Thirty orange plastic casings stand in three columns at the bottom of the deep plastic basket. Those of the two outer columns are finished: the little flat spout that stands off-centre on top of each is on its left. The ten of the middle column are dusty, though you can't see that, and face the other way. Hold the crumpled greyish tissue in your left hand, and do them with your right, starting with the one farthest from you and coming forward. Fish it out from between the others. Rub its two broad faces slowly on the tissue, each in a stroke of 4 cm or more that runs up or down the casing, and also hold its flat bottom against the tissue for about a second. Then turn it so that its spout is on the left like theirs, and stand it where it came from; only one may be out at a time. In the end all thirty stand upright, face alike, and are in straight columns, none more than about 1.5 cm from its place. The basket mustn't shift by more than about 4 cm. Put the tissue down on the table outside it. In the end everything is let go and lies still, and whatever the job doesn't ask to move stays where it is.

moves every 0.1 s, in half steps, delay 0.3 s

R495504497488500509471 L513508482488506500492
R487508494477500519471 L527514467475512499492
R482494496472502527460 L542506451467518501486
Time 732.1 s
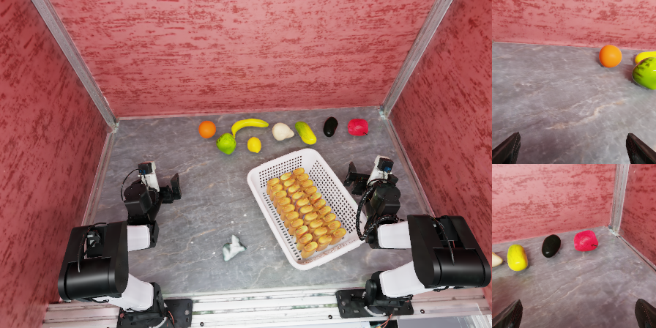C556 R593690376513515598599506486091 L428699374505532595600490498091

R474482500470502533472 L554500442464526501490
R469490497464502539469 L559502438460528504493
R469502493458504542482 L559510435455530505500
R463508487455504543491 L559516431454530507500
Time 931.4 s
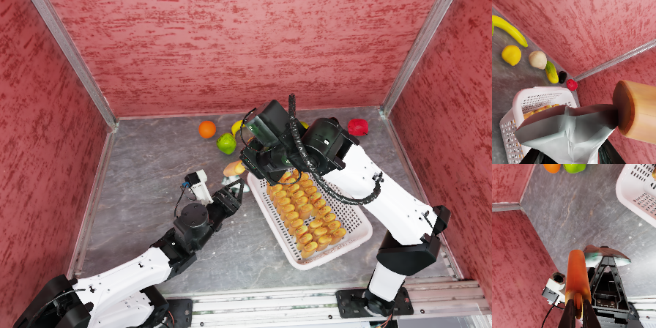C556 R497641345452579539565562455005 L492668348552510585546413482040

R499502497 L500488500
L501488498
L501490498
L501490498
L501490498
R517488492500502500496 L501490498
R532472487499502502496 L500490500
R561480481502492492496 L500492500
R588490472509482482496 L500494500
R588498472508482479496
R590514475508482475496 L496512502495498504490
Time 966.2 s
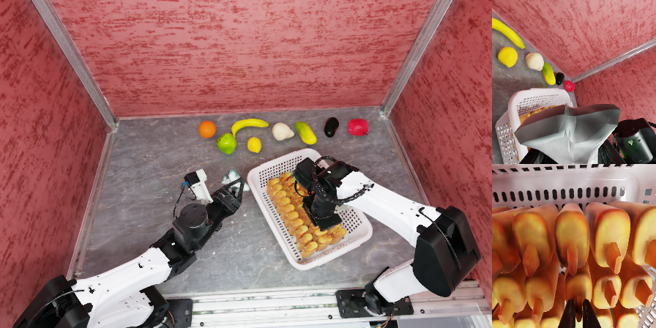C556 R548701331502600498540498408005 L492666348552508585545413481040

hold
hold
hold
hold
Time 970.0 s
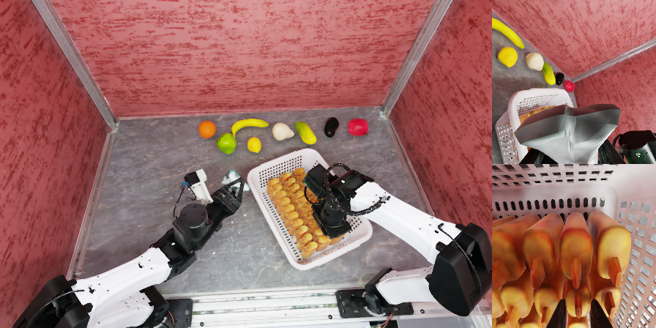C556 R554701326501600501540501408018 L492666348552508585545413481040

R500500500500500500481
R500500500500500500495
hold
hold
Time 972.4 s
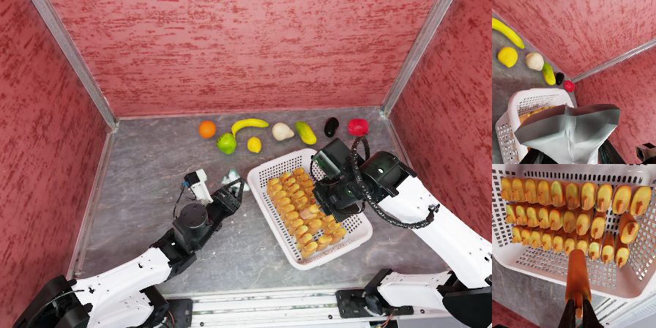C556 R542668332480595524549530419005 L492666348552508585545413481040

R407466560531476522496
R398470559531472522496
R393470556531468522496
R396468547530470521496
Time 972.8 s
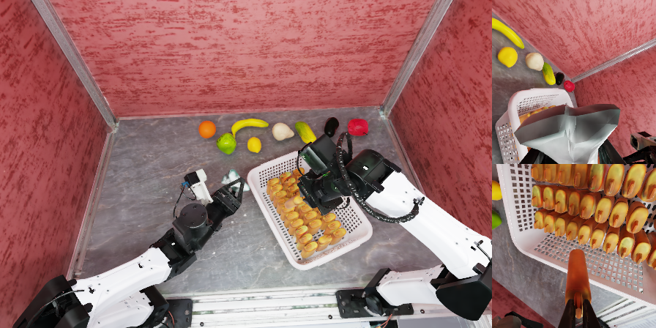C556 R532669338474592530554539426005 L492666348552508585545413481040

R404472523523468519496
R413476501517470515496
R424478486513472513496
R434482485510476511496
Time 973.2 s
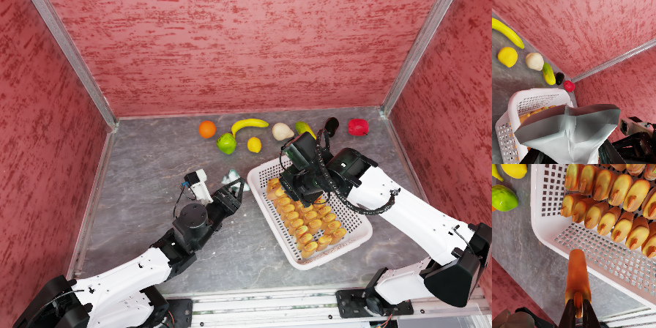C556 R521670344466588533562547437005 L492666348552508585545413481040

R447480491510480511496
R454474495508486510496
R455468496508490510496
R455464496507492511496
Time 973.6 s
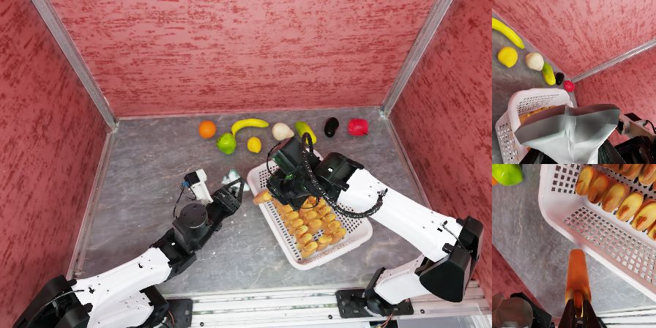C556 R513672341462587530568549446005 L492666348552508585545413481040

R460462497507492511496
R464466497506494509496
R465468495505494508496
R468470495505496508496
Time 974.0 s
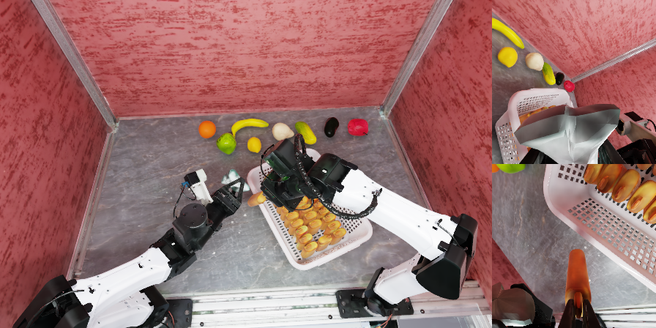C556 R510671340460587529570550449005 L492666348552508585545413481040

R474472496505498508496
R479474499505498508496
R483476501505500508496
R482476503505500508496
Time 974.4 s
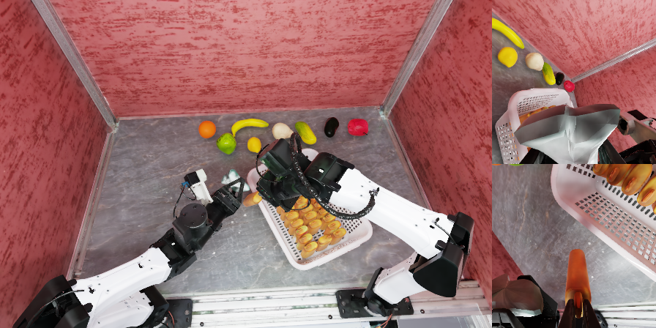C556 R507669339459587529571550450005 L492666348552508585545413481040

R482476503505500508496
R482476503505500508496
R485480502503500507496
R491486504
R493494503
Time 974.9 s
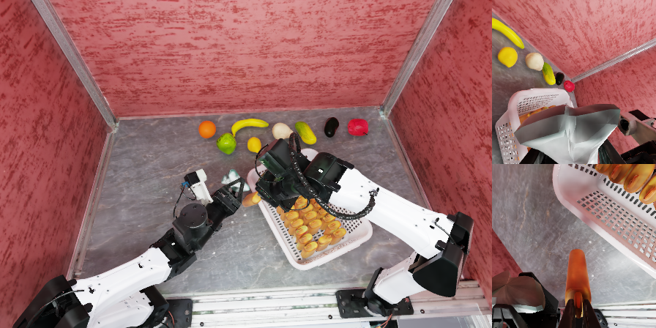C556 R506668339458586529571551451005 L492666348552508585545413481040

R496498502
hold
hold
hold
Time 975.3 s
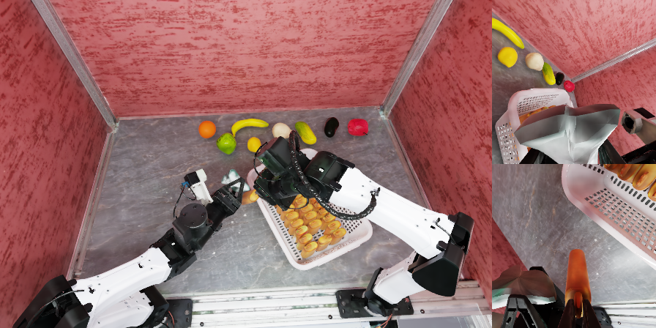C556 R505667339457585530570552451005 L492666348552508585545413481040

R490490508503500499496
R482482515504502498496
R474476519
R475476518501502494496
R484472511
R491466506 L505504496
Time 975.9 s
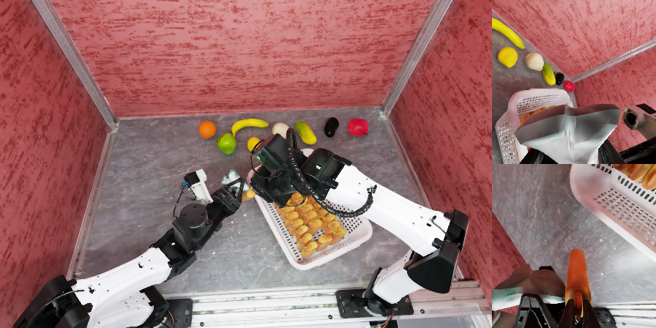C556 R502665341458585530570552452005 L491666348551508586545413481040

R497462501507500507496 L508504495497508501490
R501460498506500509496 L508508495497506501490
R504456498506500509496 L507512497496506502490
R504450498508500510496 L503514499
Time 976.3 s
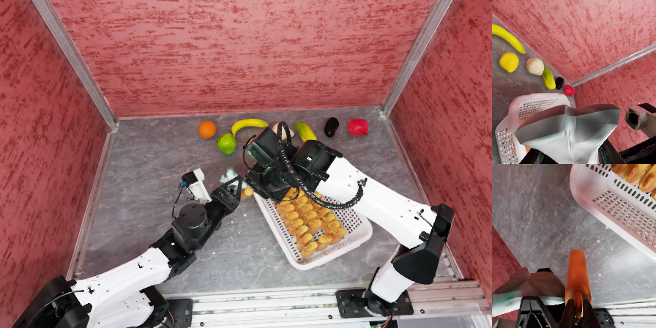C556 R502663341462588529572548450005 L491665349551506586544412480040

R507444497508500510496 L500514500
R507442497510500511496 L496518502495498504490
R507440497509500512496 L496520502494498506490
R507440497511500513496 L496520502494496506490
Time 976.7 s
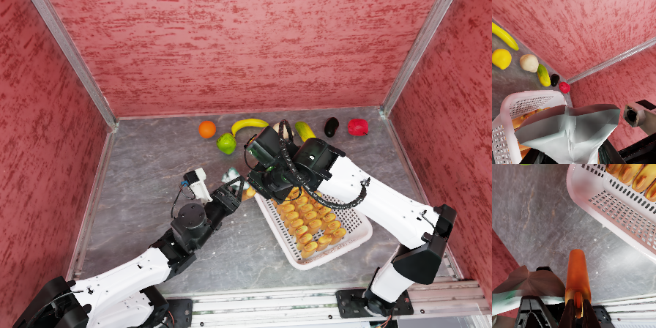C556 R503661340463589528573546450005 L493664348554505584542412478040

R508438495511500513496 L496518502494496506490
R509434496511500513496 L496516502497498505490
R510430495512500515496 L495512504
R510430495512500515496 L496508502
